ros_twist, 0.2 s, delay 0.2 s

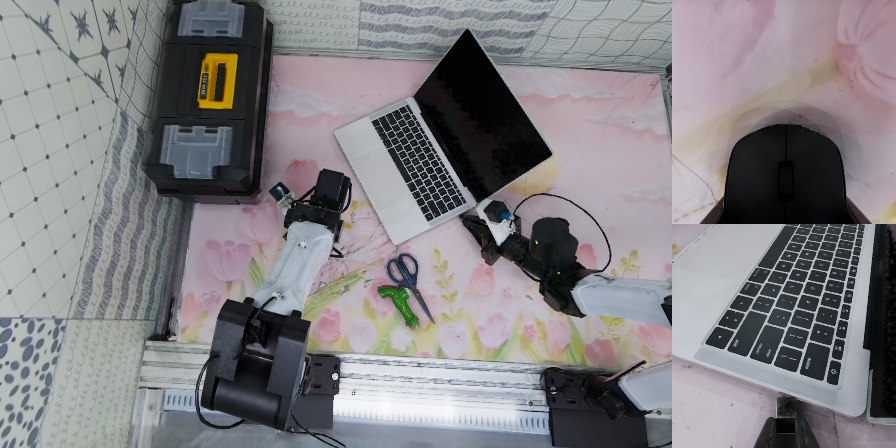R 331 -62 19, 57 63 -52, 74 -67 1, 13. L 286 286 28, 17 20 -96, 72 -69 -1, 57. Camera 113 217 836, 24 2 -97, 6 -100 0

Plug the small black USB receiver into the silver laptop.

right_twist: {linear: {x: -0.003, y: -0.001, z: -0.006}, angular: {x: -0.01, y: 0.01, z: 0.01}}
right_gripper: {position: 0.000}
left_twist: {linear: {x: -0.001, y: -0.003, z: -0.011}, angular: {x: 0.00, y: 0.00, z: 0.00}}
left_gripper: {position: 0.046}
